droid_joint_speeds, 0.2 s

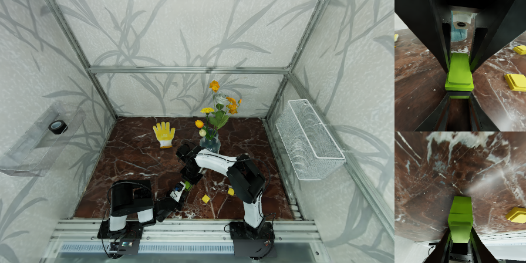R joints 48 111 79 -54 -14 84, 213 -4 55, -14 21 -97, -59 -80 -9, 31. L joints -72 114 13 74 -34 -15, 183 20 12, 73 -54 -41, -59 -80 0, 31. Camera -120 -52 886, 64 0 -77, 1 -100 0

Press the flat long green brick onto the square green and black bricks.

[0.01, 0.10, 0.12, -0.17, 0.08, 0.04, 0.80, 0.00, 0.02, 0.00, 0.02, 0.00, 0.00, 0.80]
